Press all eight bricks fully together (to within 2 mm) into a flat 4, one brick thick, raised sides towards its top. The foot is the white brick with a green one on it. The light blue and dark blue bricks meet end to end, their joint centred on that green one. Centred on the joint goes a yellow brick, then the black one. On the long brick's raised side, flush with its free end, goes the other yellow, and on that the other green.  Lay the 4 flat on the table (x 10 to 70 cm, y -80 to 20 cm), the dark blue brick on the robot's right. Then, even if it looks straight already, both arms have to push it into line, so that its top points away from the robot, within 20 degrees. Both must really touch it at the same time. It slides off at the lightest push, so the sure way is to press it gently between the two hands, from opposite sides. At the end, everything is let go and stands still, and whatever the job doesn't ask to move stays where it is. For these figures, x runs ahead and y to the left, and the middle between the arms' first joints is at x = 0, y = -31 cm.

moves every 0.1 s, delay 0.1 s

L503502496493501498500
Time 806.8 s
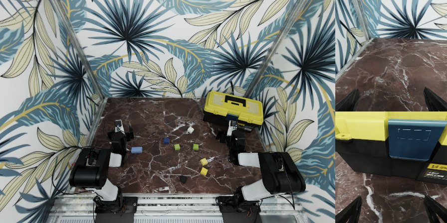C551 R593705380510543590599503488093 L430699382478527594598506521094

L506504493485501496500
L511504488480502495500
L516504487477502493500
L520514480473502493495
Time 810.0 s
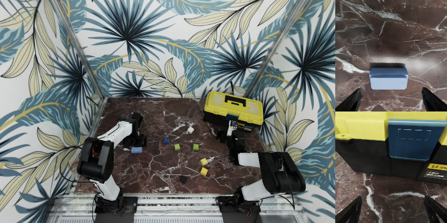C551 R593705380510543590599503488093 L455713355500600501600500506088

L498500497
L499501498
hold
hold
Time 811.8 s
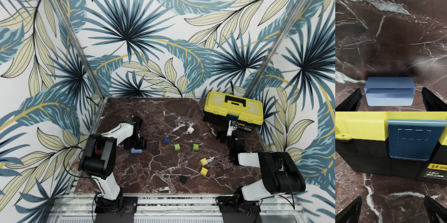C551 R593705380510543590599503488093 L455720354500600499600500505088

L499505498
L499505498
L499505498
L499503498
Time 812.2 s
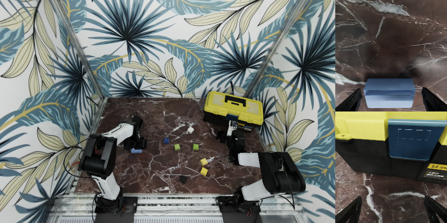C551 R593705380510543590599503488093 L454721354500600499600500505088

L500502499
hold
L500500501500500500460
L500500500500500500460
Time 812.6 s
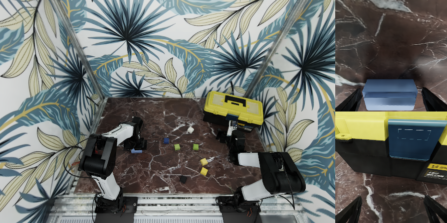C551 R593705380510543590599503488093 L454722354500600499600500505069

L500500500500500500460
L500499500500500500460
L500500500500500500460
L500500500500500500460
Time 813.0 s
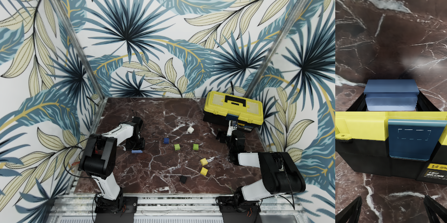C551 R593705380510543590599503488093 L454722354500600499600500505063

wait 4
L507491498500502500490
L514481496500505500490
L527477492500506500490
L538473491501507500490
L539474491502505500490
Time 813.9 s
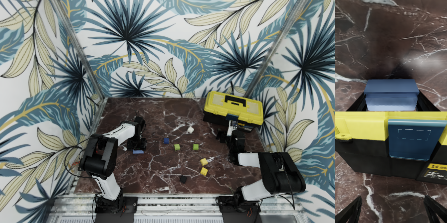C551 R593705380510543590599503488093 L460719352499600497600501498063

L539476490502503500490
L539479489502501499490
L542480488502501499490
L543482487502501499490
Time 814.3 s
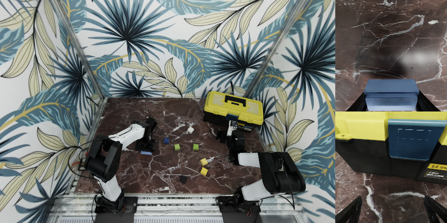C551 R593705380510543590599503488093 L473716348499600498600501491063

L544485488501501499490
L544488487500500500490
L544492487500500501490
L543496485499500501490
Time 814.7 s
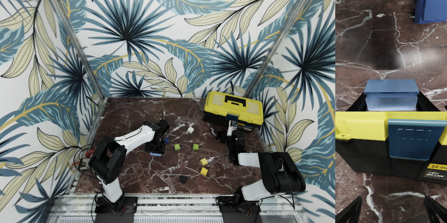C551 R593705380510543590599503488093 L488712345501600500599499486063

L542496485499501501490
L542497486499501501490
L543497486500501501490
L543498485500501501490
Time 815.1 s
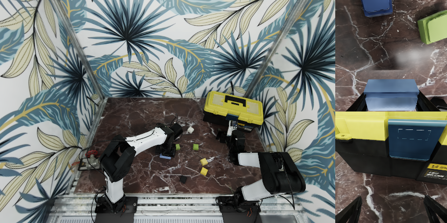C551 R593705380510543590599503488093 L502712340500600500598500481063

L542500485500501501490
L542501486500501501490
L542502486500501501490
L540504486500502501490
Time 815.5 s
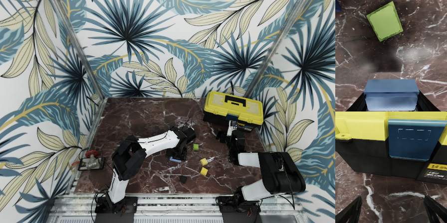C551 R593705380510543590599503488093 L516714336501600500597499476063

L535505486500502502490
L528505488499502502490
L521504490
L515505492
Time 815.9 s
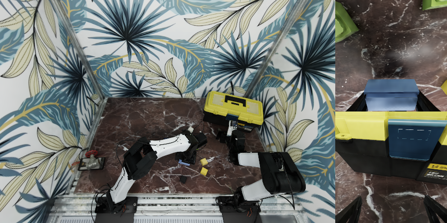C551 R593705380510543590599503488093 L527717333501600500596499472063

L511506493
L510507493
L510506494
L511505494
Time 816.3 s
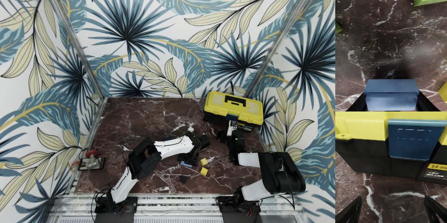C551 R593705380510543590599503488093 L529719332499600499596501473063

L510502496
L509502497
L508503498
L507504498
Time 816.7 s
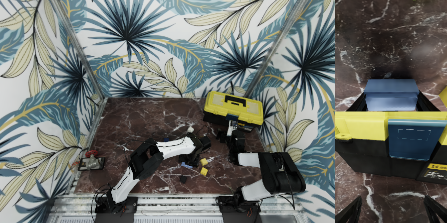C551 R593705380510543590599503488093 L530721332498600498596501473063

L507505498
L505504497
L504504496
L503503496
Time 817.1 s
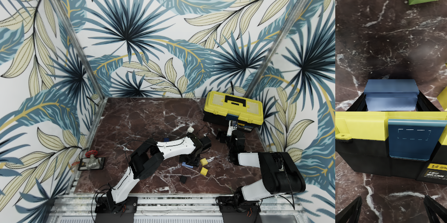C551 R593705380510543590599503488093 L531721332500600499596500473063

L503503495
L502503495500500501516
L502502496500500501516
L501501498500500500515
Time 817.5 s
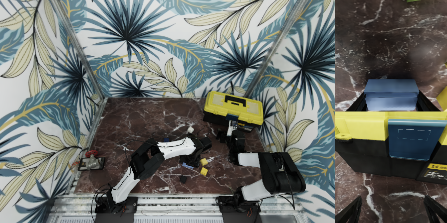C551 R593705380510543590599503488093 L531722331499600499596500473077

hold
hold
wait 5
R492501497492500501490 L500488500
R485502493483500502490 L500477500
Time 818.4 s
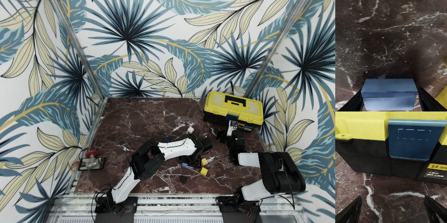C551 R593706380510545589599503488089 L532722331499600499596500473077

R474499490478500502486 L499466500
R468497488475501503491 L500457501
R467505480473502502486 L487454500502501500500
R471513475471504501490 L475452499503503499500
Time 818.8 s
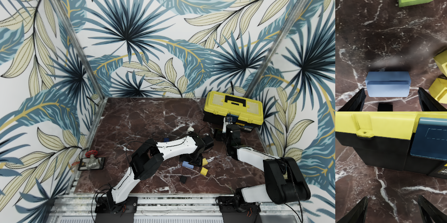C551 R582703379504561579600504491071 L532715331499600499596501473077

R480512475475505500494 L471456498504503499500
R482509477477505500490 L464461499505504499500
R481508479477505500490 L458469503505504499500
R479508480478504500495 L454476504505505500500
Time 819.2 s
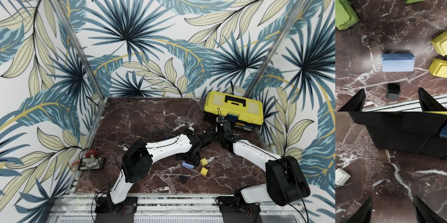C551 R573705374504577564599503490056 L523706329500600501596500471077

R477506480478504500500 L455478506506505499500
R478506479478504500500 L458479507507506497500
R478505480479503500500 L460481507507506496500
R476505479478503500500 L459482508507506496500
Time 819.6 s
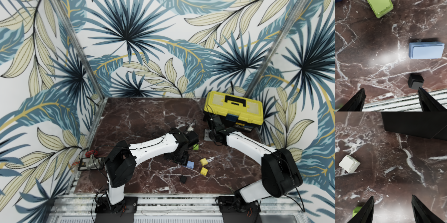C551 R564706370503588548599502489056 L508702329499600503595502468077

R475505477478503501500 L459484508507507496500
R474505478478502501500 L461486507507507496500
R477507477478502501500 L460488506507507497500
R479508478477502500500 L460490506508507497500
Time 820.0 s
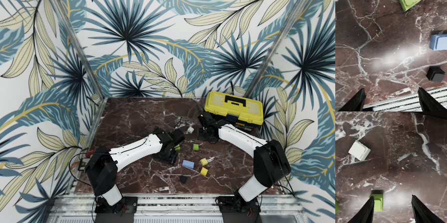C551 R556706367502594533599502488056 L496700330501600506594501466077

R480508478478502500500 L462491506507507497500
R487505481483502500500 L474492506506506497500
R492505483484501500500 L480493506506507497500
R496505485484501500500 L482495505506507497500
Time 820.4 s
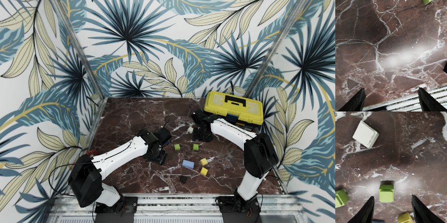C551 R550708364501599517599501487056 L484699330503600509593500463077

R495506489485501500500 L481496504506506497500
R497507490486501500500 L484494505506505497500
R499505489487501499500 L488494505505505497500
R500503491490501499500 L493494504504504498500
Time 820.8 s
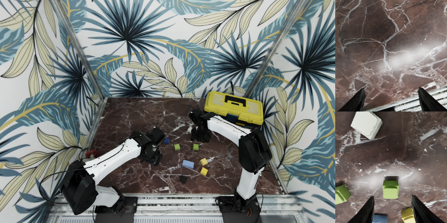C551 R547711362499600505599501488056 L478699331505599512591501459077

R502501493493501499500 L494496503504503498500
R503500494495501499500 L494496503504503498500
R503499495496501499500 L491497503503502498500
R503499496496501499500 L491497504503502497500
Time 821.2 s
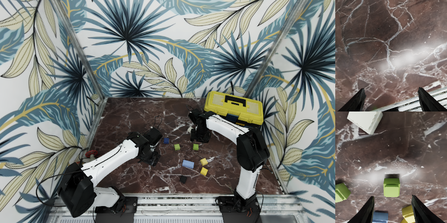C551 R547711361499600502599501488056 L476700331504599512591501458077

R503499496496501498500 L493497504503502497500
R502500497497501499500 L497496502503502497500
R502500498 L500494503503502497500
R501501498 L502494503503502497500
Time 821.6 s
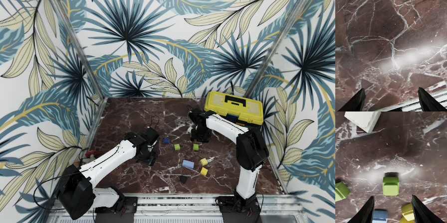C551 R547711360499600499599501487056 L473701331504599512591501458077

L502494503503502497500
L501494502503501497500
L501494502503501497500
L501495502503501498500
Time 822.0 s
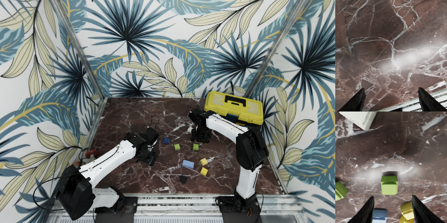C551 R547711360500600498599500487056 L473700331505599514590501457077

L501497501
hold
hold
hold
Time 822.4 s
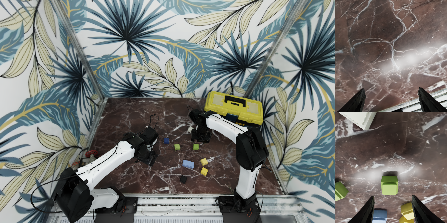C551 R547711360500600498599500487056 L473699331506599515590501457077

R498507496
R497514491
R498514491
R498517491
R497515497
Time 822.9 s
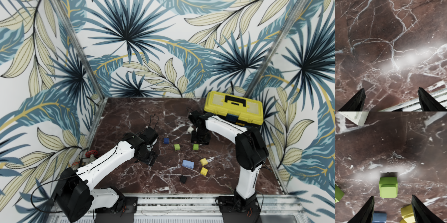C551 R547714358500600497599500486056 L473699332506599515590501457077

R498517497
R499517496
R499517496
R500515496
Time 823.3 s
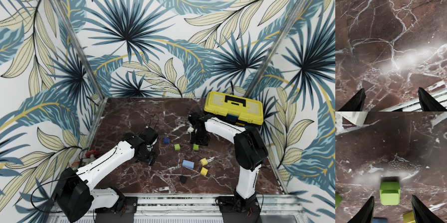C551 R547718359499600499599501485056 L473699332506599515590501457077

R500514496
R500514495
R500515495
R500512494
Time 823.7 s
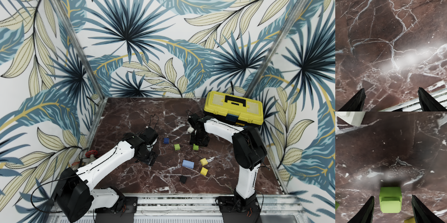C551 R547721359499600499599501485056 L473699332506599515590501457077

R501509494
R501506494
R501506494
R501505494
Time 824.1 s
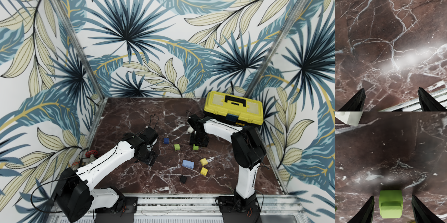C551 R547722359499600499599501485056 L473699332506599515590501457077

R501505494
R501504494
R500502497
hold
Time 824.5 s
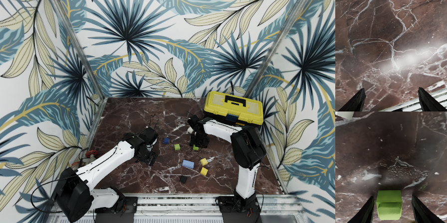C551 R547723358500600498599500486056 L473699332506599515590501457077

R499500500500500500460
R500500500500500500460
R500500500500500500477
R500500500500500500483
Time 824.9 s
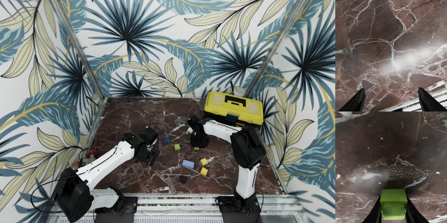C551 R547723358500600498599500486031 L473699332506599515590501457077

R500500500500501500483
R500500500500500500483
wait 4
R501489496500506500490
R502478493500512501490
R505466478501516501490
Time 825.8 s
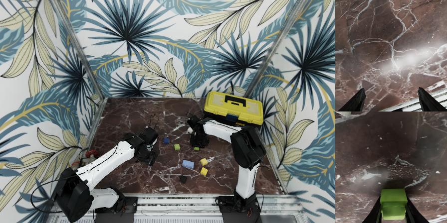C551 R547723357500600497598499482031 L473699332506599515590501457077

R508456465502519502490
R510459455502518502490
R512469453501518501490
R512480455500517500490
